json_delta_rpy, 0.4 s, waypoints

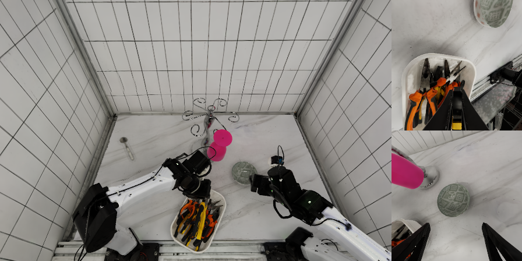R 231 -203 148, 71 16 -68, -3 -97 -26, 85. L 178 20 120, -2 -45 -89, -27 -85 44, 13. Camera -132 57 884, 65 0 -76, -1 -100 -1

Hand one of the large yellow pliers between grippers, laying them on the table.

{"right": {"position": {"x": -37.7, "y": 35.2, "z": 21.1}, "rotation": {"roll": 4.2, "pitch": 4.2, "yaw": 0.9}, "grip": 0.90}, "left": {"position": {"x": 27.4, "y": -4.5, "z": 31.2}, "rotation": {"roll": -12.5, "pitch": 2.7, "yaw": 14.8}, "grip": 0.00}}
